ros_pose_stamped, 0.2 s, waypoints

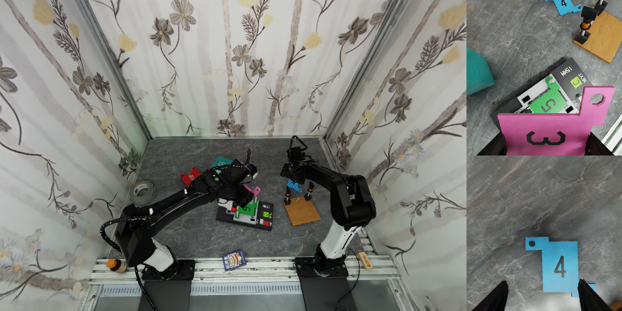R 412 -265 68, 43 -15 -89, -42 -90 -6, 71. L 243 3 199, 29 -42 -86, -74 -67 8, 76. Camera -130 52 908, 63 -1 -78, -2 -100 0
right_pose: {position: {x: 0.4121, y: -0.2648, z: 0.0684}, orientation: {x: 0.947, y: -0.219, z: 0.233, w: 0.023}}
right_gripper: {position: 0.0706}
left_pose: {position: {x: 0.2429, y: 0.0029, z: 0.1988}, orientation: {x: 0.885, y: -0.382, z: 0.225, w: 0.140}}
left_gripper: {position: 0.0756}

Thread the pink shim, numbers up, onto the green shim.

right_pose: {position: {x: 0.4182, y: -0.2740, z: 0.0439}, orientation: {x: 0.927, y: -0.275, z: 0.241, w: 0.083}}
right_gripper: {position: 0.0715}
left_pose: {position: {x: 0.2394, y: -0.0009, z: 0.1791}, orientation: {x: 0.939, y: -0.294, z: 0.154, w: 0.091}}
left_gripper: {position: 0.0720}
